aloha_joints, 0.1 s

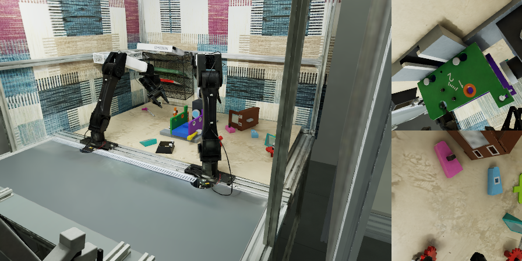R joints 35 103 99 -74 31 8, 359 -165 191, 41 -32 -85, 29 -84 46, 35. L joints -3 117 97 -76 50 -46, 369 162 135, -10 -76 -64, 76 -47 44, 40. Camera -864 -705 576, 82 44 -37, 47 -88 0
[-0.044, 2.038, 1.697, -1.328, 0.873, -0.807, 0.43, 0.613, 1.802, 1.736, -1.298, 0.541, 0.146, 0.37]

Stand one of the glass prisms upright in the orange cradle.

[-0.026, 2.062, 1.722, -1.304, 0.899, -0.636, 0.44, 0.510, 1.833, 1.778, -1.368, 0.497, -0.084, 0.39]
